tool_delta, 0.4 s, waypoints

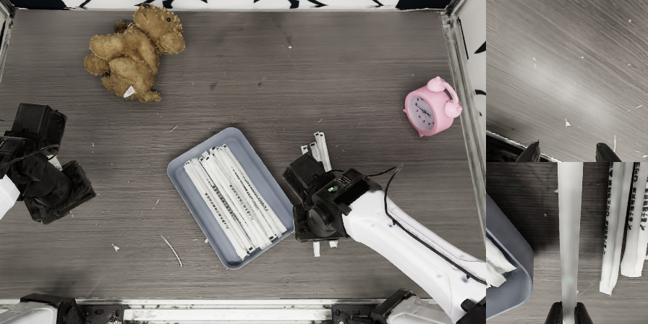R 145 786 123, 2 100 -3, 100 -1 6, 8. L -311 721 164, 0 100 -2, 84 1 54, 40. Camera 843, 0 95 32, 100 0 0

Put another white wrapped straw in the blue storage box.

R502498492501502499498 L500500500500501501501
